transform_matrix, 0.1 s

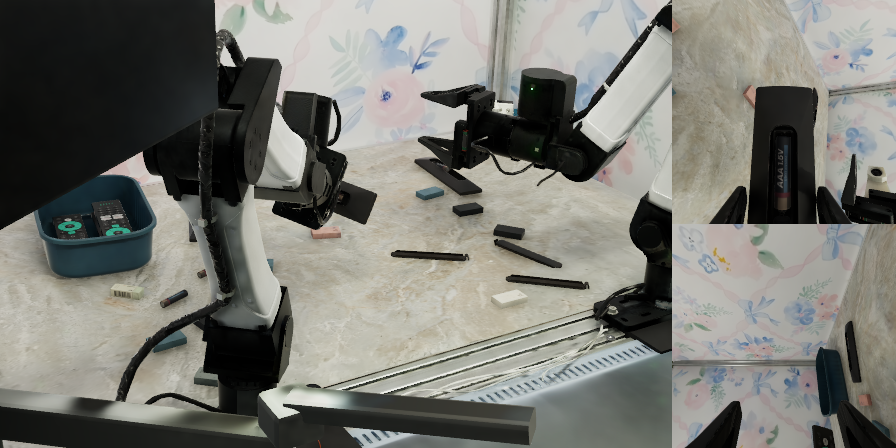R 334 -136 197, 90 45 1, 1 0 -100, 65. L 276 79 144, 74 -53 -42, 15 -48 86, 43. Camera -829 658 639, 80 -44 -40, -48 -88 1
right matrix: 0.446 0.013 0.895 0.334 -0.895 0.005 0.445 -0.136 0.001 -1.000 0.014 0.197; gripper: 0.065
left matrix: 0.659 0.151 0.736 0.276 0.699 -0.483 -0.527 0.079 0.276 0.862 -0.424 0.144; gripper: 0.043

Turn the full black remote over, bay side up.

right matrix: 0.447 0.002 0.894 0.334 -0.894 0.005 0.447 -0.137 -0.004 -1.000 0.005 0.196; gripper: 0.064
left matrix: 0.616 0.295 0.731 0.266 0.690 -0.651 -0.318 0.084 0.382 0.699 -0.604 0.112; gripper: 0.029
